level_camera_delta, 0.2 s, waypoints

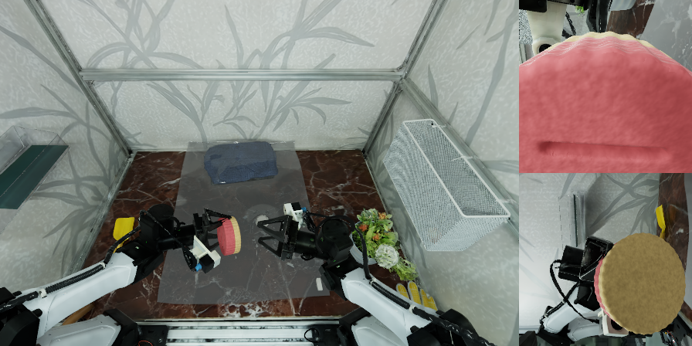R 6 584 269, -97 1 25, 1 100 -2, 94. L -104 624 304, 91 28 32, -20 95 -26, 81. Camera 800, 0 77 64, 100 0 0

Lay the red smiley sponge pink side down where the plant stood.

R500500500500500500501 L513457527527500479459
